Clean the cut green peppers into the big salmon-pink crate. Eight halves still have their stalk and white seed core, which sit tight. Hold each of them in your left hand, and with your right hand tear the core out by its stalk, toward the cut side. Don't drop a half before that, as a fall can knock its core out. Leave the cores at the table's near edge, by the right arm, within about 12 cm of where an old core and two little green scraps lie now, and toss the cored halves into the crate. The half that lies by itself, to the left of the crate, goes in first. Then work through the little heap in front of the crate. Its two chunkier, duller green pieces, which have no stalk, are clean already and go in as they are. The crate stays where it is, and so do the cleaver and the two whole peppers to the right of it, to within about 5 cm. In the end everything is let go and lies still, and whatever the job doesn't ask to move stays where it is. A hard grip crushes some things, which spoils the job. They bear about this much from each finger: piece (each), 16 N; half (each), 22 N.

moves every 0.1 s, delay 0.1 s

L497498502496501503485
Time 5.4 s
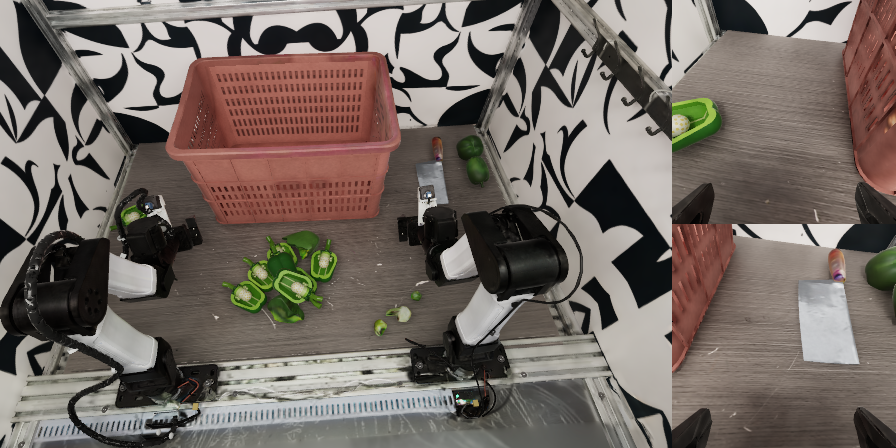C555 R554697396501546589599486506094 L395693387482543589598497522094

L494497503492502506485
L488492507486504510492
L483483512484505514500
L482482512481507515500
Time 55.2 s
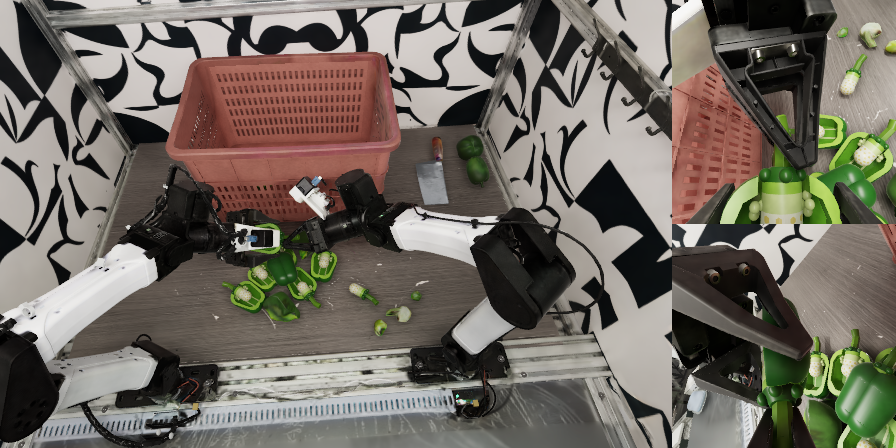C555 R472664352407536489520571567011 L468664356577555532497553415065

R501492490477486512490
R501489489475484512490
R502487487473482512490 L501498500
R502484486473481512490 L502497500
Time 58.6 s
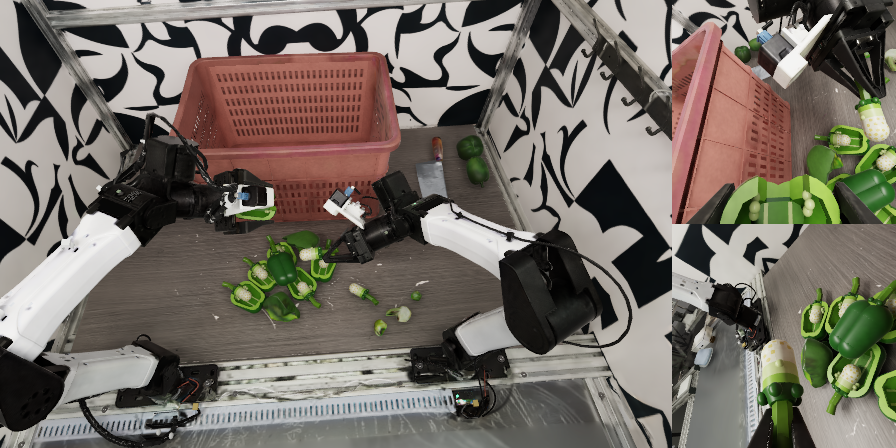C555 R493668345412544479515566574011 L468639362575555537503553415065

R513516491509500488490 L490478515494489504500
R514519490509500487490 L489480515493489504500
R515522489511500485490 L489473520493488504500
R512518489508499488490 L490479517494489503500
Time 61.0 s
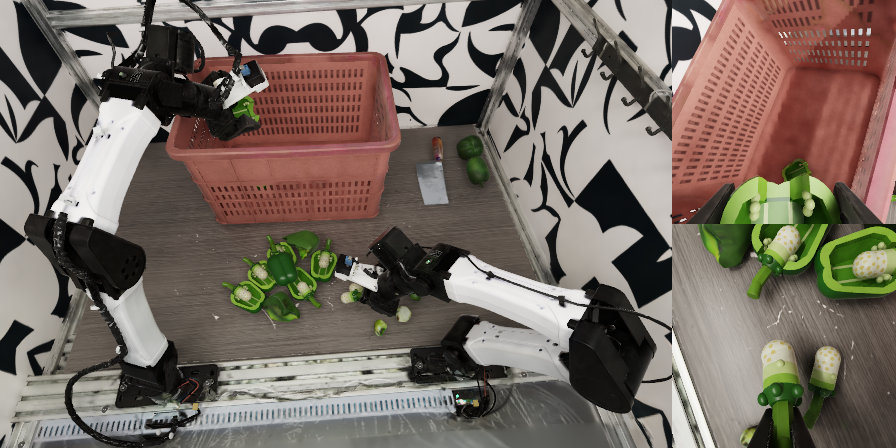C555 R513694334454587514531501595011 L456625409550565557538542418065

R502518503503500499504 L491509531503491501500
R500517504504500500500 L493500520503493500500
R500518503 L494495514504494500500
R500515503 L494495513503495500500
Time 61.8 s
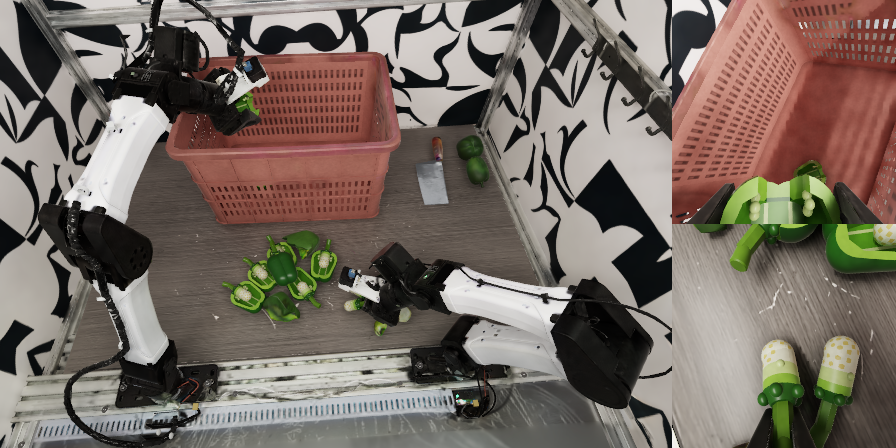C555 R514703334453587517531499595011 L454627416546564561543544421065

R508516498500500497500 L497502505
R510518496499501496500 L499501502
R512518495498501494500 L501502499
R513518495498501493500 L501504498
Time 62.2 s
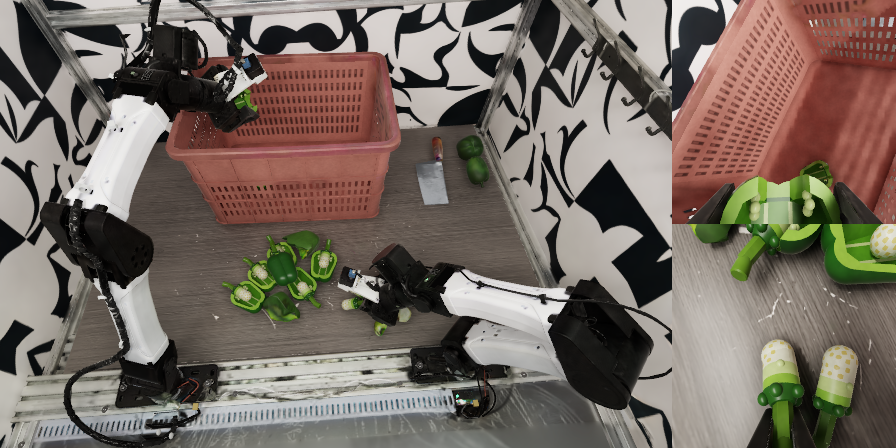C555 R513704335449584518531498595011 L452627419545563563545545423065

R514517494497501492500 L501504498
R514517494497501492514 L501503498499501501528
R514517494497501492508 L501501498499501500528
R513515495497501492500 L501500498499501500517
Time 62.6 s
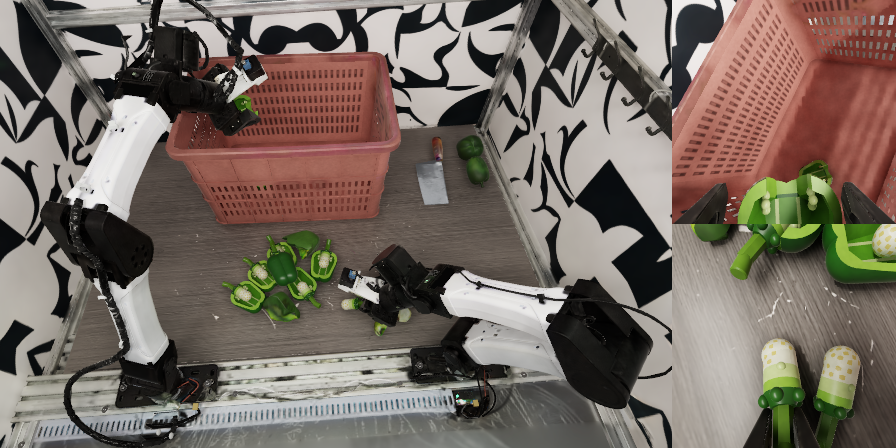C555 R514706334450585517531498595018 L452628419545563563545545423084

R506504500500501496500 L501500498
R501498502 L501500498
R500497502 L501500498
R499497501 L501500498
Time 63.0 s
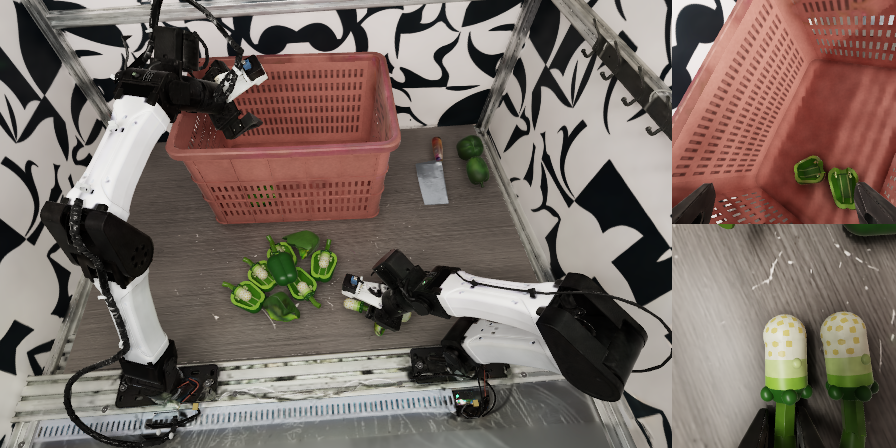C555 R517709333456588516531498595019 L452628419545563563545545423092

R498498500 L501500498
R498498500
R498498501
R498498501
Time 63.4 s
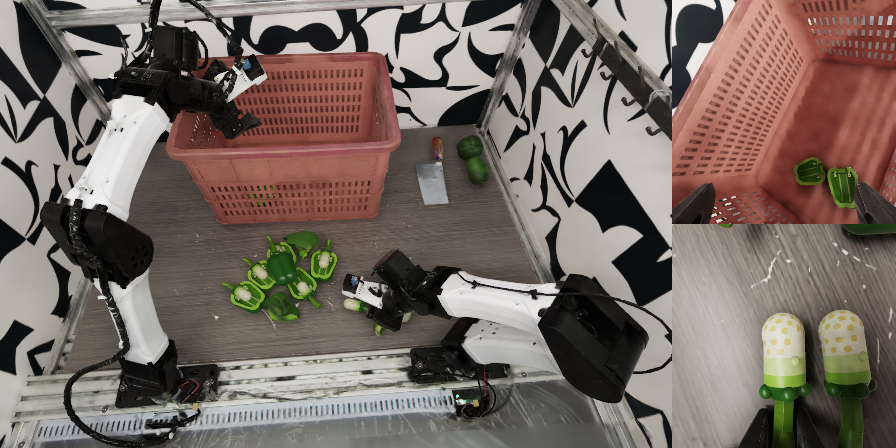C555 R517709333456588516532498595019 L452627418545564563545544423092

R498498501
R498498501
R498498501
R498498501
R498498501
R498498501
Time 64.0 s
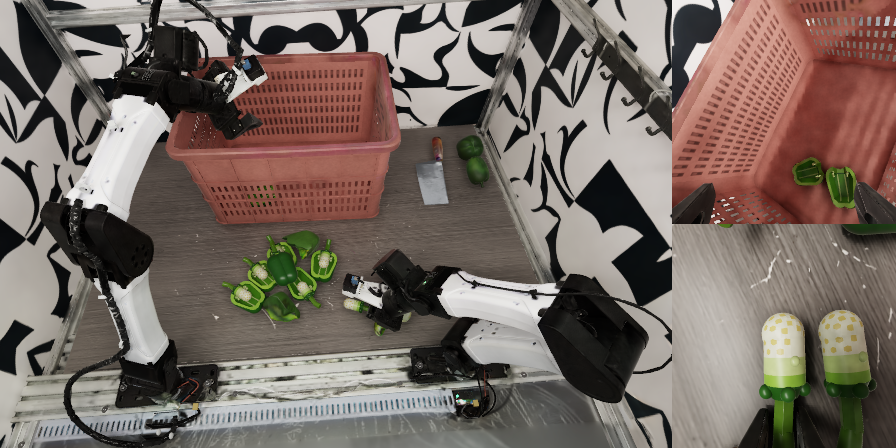C555 R517709333456588517532498595019 L453628418545564562545544422092

R498499500
R499499500
hold
R499487501 L502494489498496499482
R498474501 L504489477496492497482
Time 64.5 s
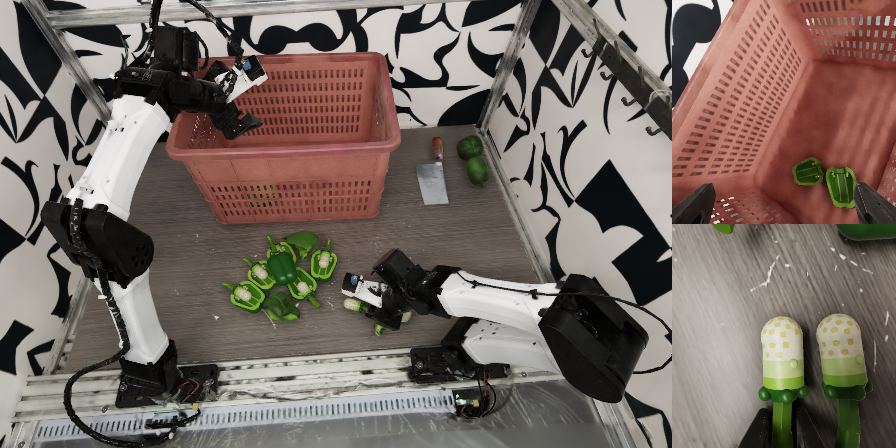C555 R517708333456588517532498595019 L453628418545564562545544422089

R497464503498500503533 L503483465494487496490
R499463503496499503532 L504476454493484494500
R503469499492499503518 L501469450493482494500
R503473499490497505500 L498469451493480493500
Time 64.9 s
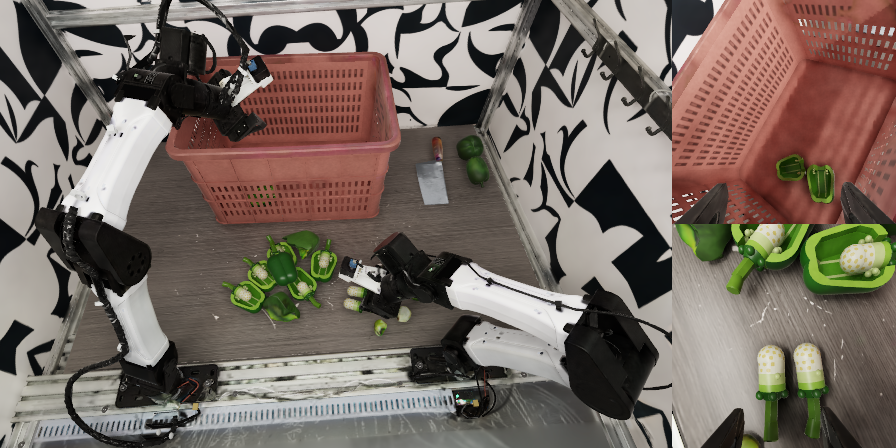C555 R514694338451585520534497594051 L457624408543566562553537424075

R501474501488496509500 L496476452491479493500
R499475502487494511500 L495481456491479494500
R495471503486493513500 L495484454491477494500
R492466503486491516500 L495484453491476493500
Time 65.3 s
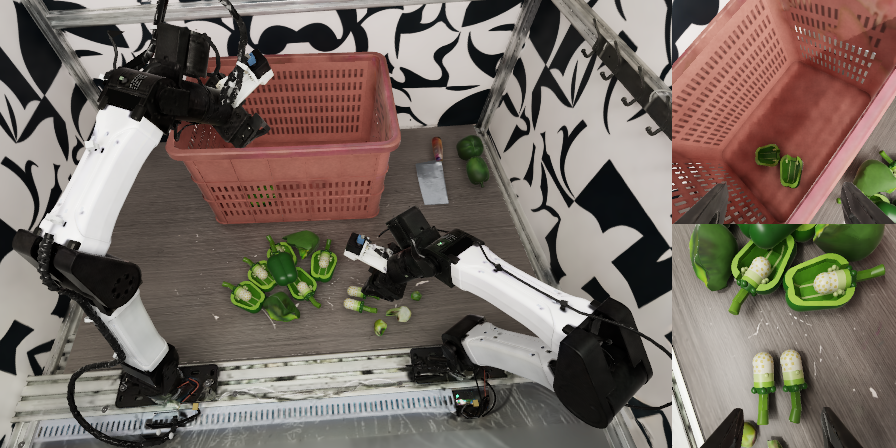C555 R515685342445582515535507593051 L460619397539568562564528429075

R491470500488492515500 L492484460494478494500
R491468500487491516500 L491489462494477493500
R491466499486491517500 L490495464494475493500
R492469500487493515500 L491499469495478494500
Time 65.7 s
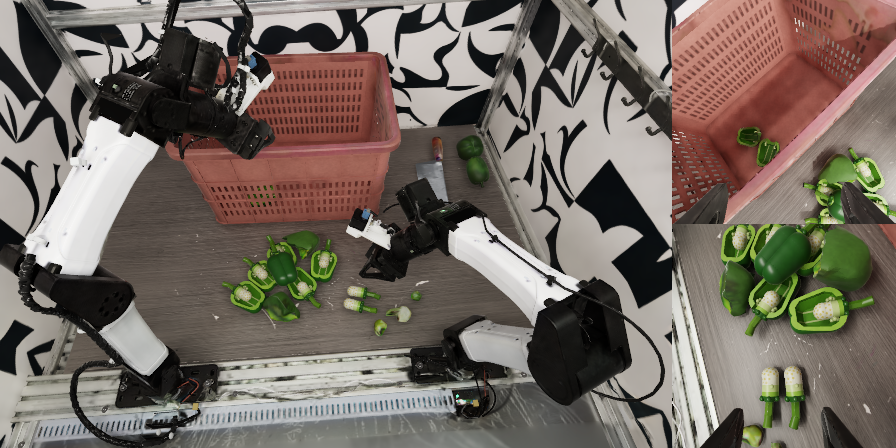C555 R513674348434575503529522593051 L463615384532571563578518440075

R492467500487493517500 L491508470493478495500
R492464499485492518500 L489513474491476496500
R493469500486493516500 L489514478491479497500
R492466501485493517500 L490520478490478498500
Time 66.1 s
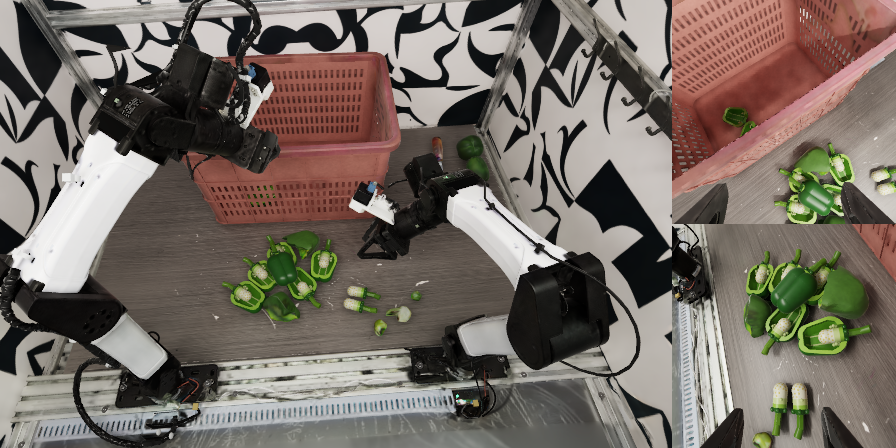C555 R511664354425566494522534591051 L466618375527574561587508451075

R492463499484493518500 L489526478490477498500
R493466499485494516500 L489524480491479499500
R495477494488496512500 L489527481492478499500
R497488487490497509500 L489530483493477498500
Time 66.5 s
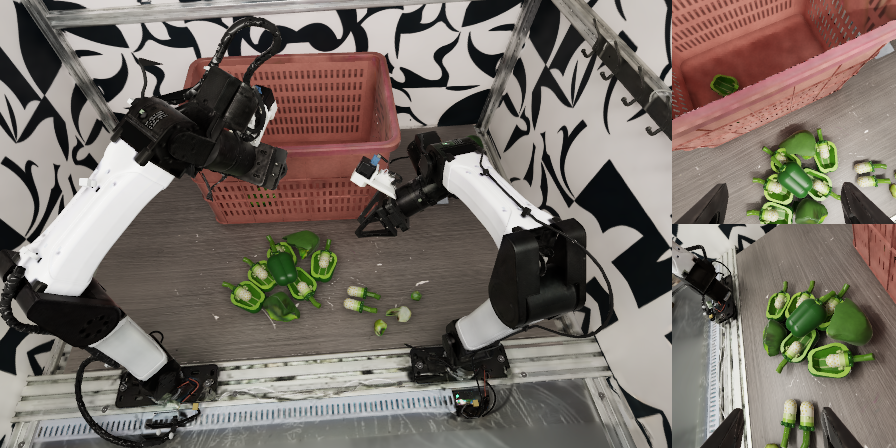C555 R509656357419557486514542590051 L467625370521580556593502463075

R498494486492498506500 L489529486494479499500
R499495490493499505500 L490531487494479499500
R499496492494500505500 L491531490496478498500
R499497493494500504500 L492531490496479499500
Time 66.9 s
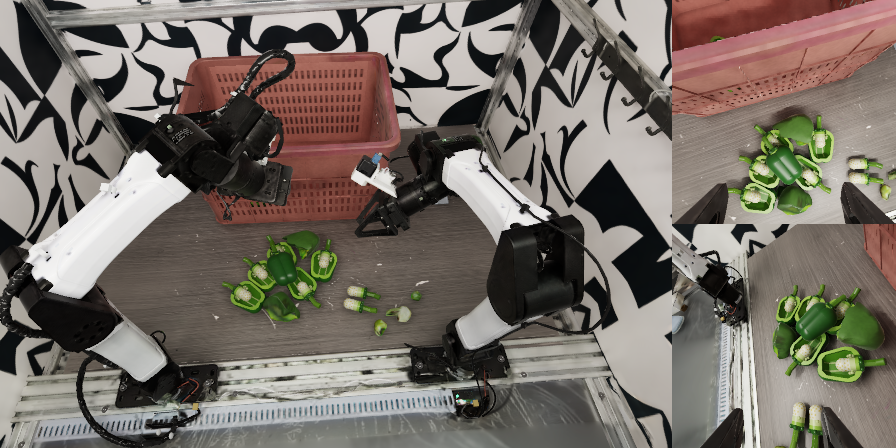C555 R509654355418554482511546588051 L467638365512586550598498480075

R499498495495500504500 L493533489496478499500
R499500495496500502500 L494533490497477499500
R500501497 L493534491497479500500
R500503498 L492537491497478501500
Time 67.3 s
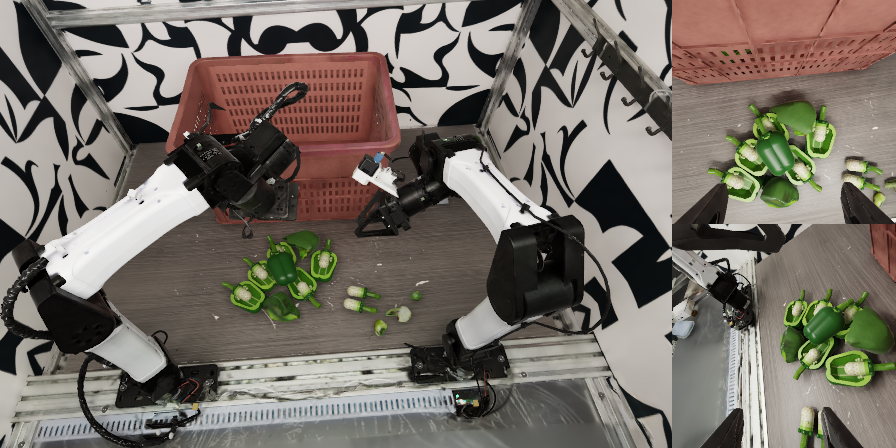C555 R509653354416551481509549587051 L468648362506589545600495495075

R500504499 L493540491497477502500
R500504499 L494539492497479503500
R500503500 L494543491496479504500
L493545491496478504500
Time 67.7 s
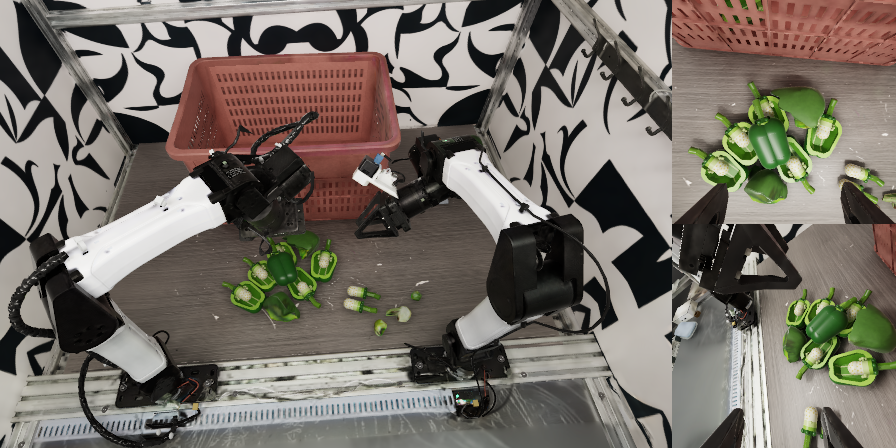C555 R509653354416550480509550586051 L469658359501592540599494513075

L492541490497479504500
L491543490497478505500
L491543491497478505500
L490541492497480506500
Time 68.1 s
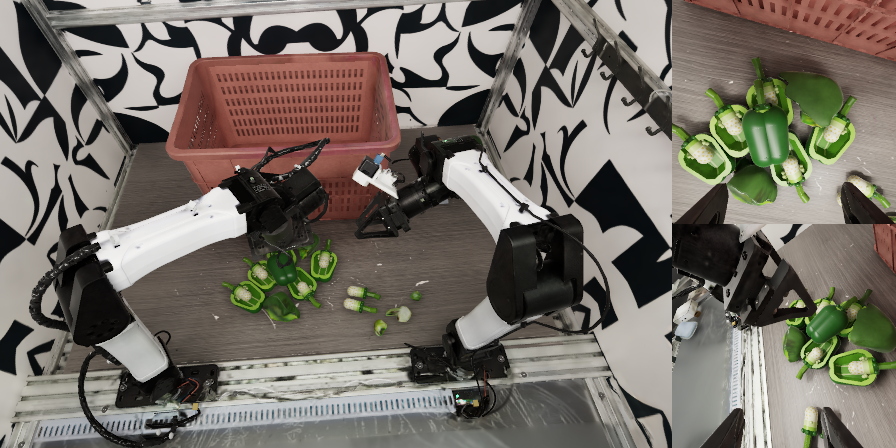C555 R509654354416550480509550586051 L470672356493594533594495533075

L487538496498485506500
L486532498500490506500
L485528499500494505500
L485524500501496505500
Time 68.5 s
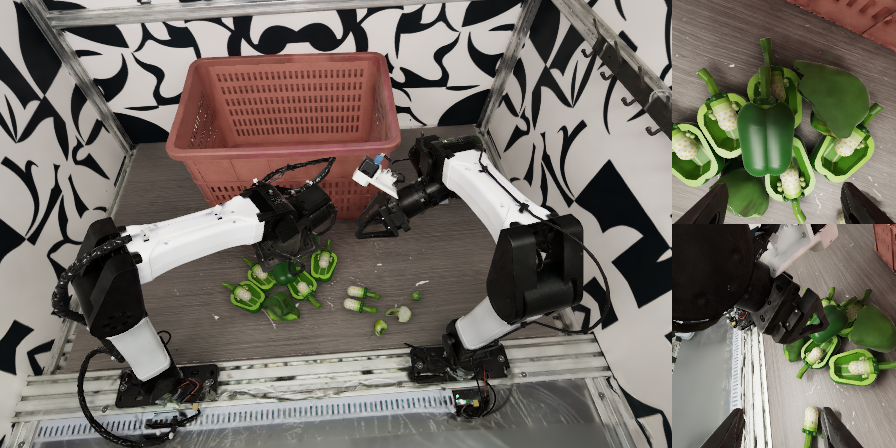C555 R509654354416550480510551586051 L471681356490595531591496542075

L485521501500496506500
L485519500500497506500
L484518500500497506500
L481518499499497507500
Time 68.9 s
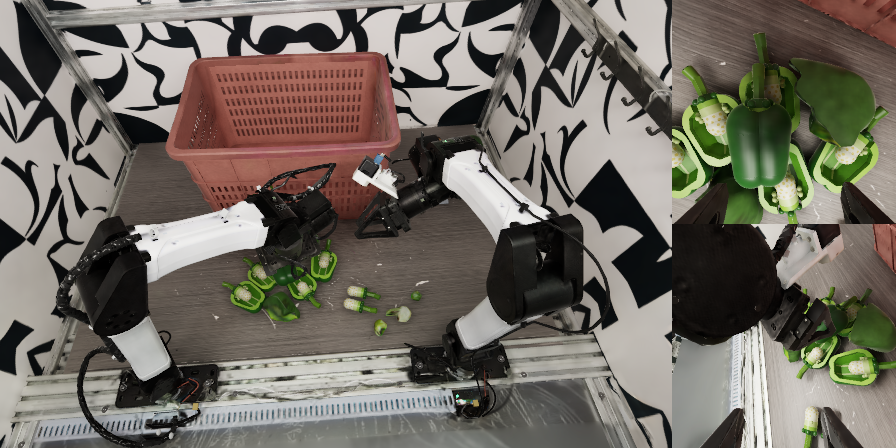C555 R509654354416550480510551586051 L471685356491594532590495542075

L481517499499497507500
L481517499499497507500
L481515497499498508500
L482512496499498508500
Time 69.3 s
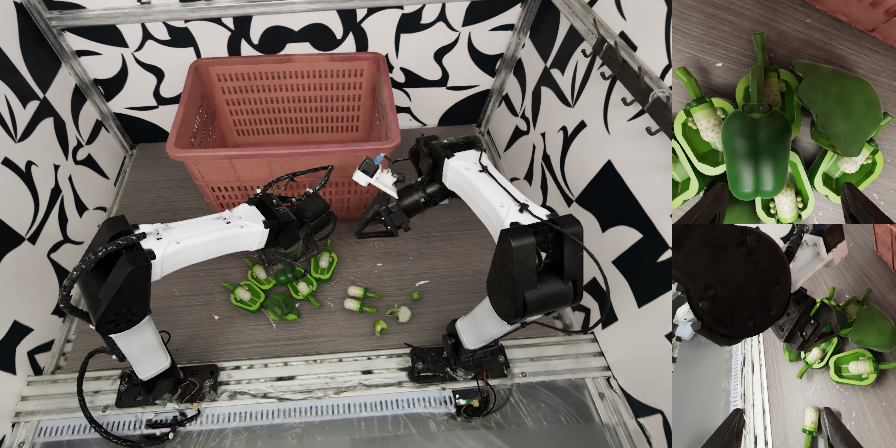C555 R509654354416550480510551586051 L471688357491594532590494543075

L482510496499498508500
L482509495499498508500
L481509495498498508500
L481509495498498508500
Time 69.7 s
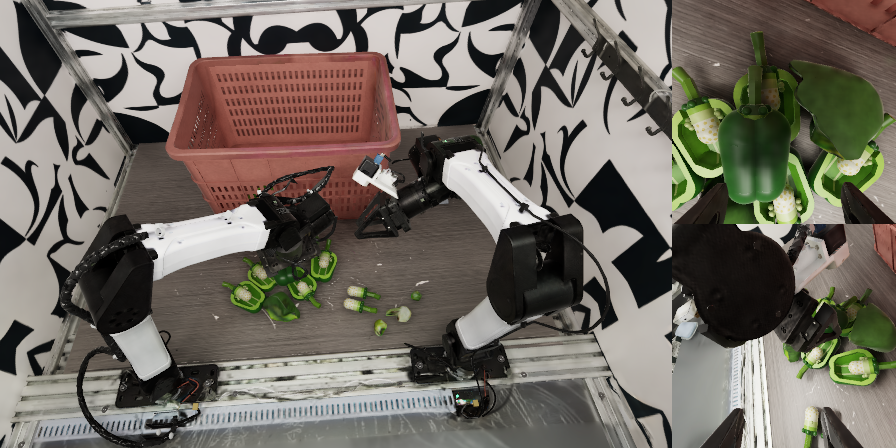C555 R509654354416550480510551586051 L471689357491594532590494543075

L483507496499498507500
L487504498500498506500
L491501499500499504500
L495500500
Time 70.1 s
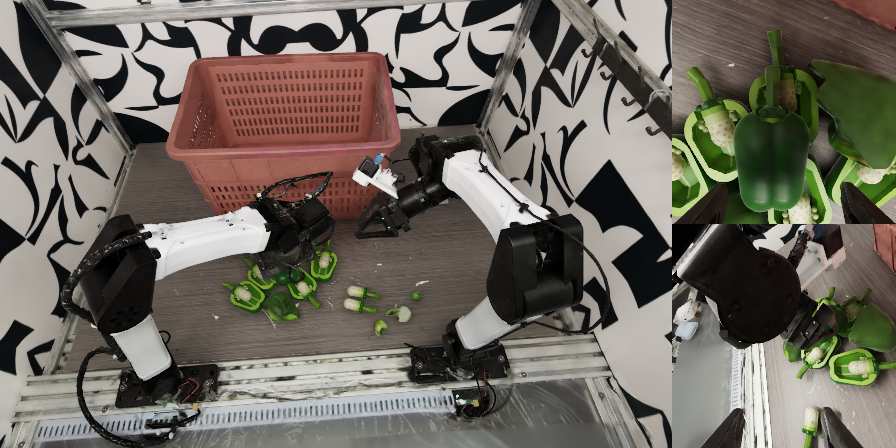C555 R509654354416550480510551586051 L468690356486594531590499544075

L497500500
hold
hold
hold
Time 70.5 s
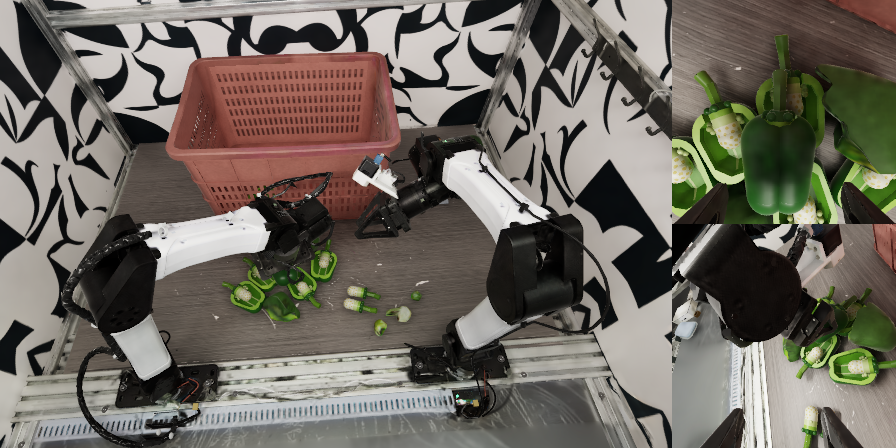C555 R509654354416551480510551586051 L467690357484594531589500545075

hold
L500502501498500499500
L499505502496500498500
L498506502495500498500
L500508501493501497500
L502509500492502497500
L503509499492503497500
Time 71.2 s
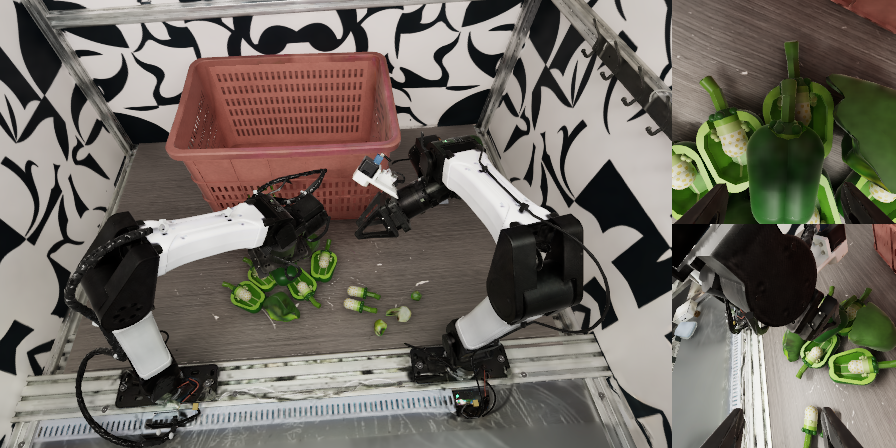C555 R509654354416551480510551586051 L464692358484595526588502548075

L504508500493503496500
L505507501493503495500
L505506501493503495500
L505507502493503496500
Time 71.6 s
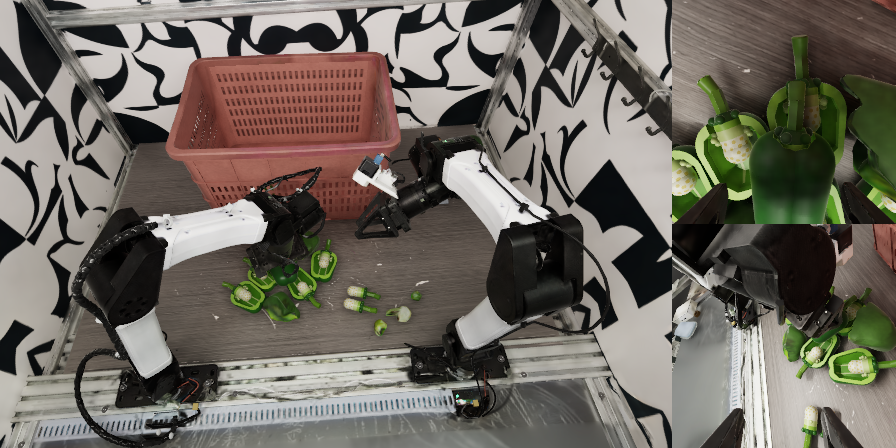C555 R509654354416551480510551586051 L463695358484596521588504548075

L506507502494503496500
L508505502495503495500
L509505502497503495500
L509505502498503495500
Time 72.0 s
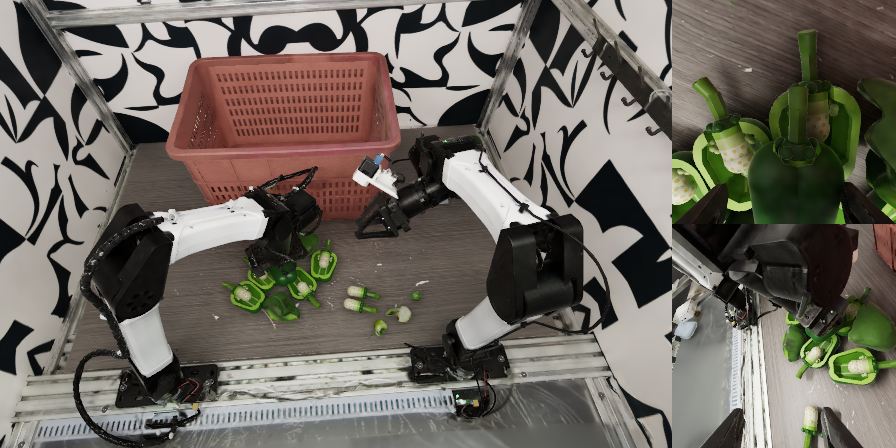C555 R509654354416551480510551586051 L462697359485598516588506548075

L508506502499503496500
L507508502499503497500
L506510501499503497500
L506509501499503497500
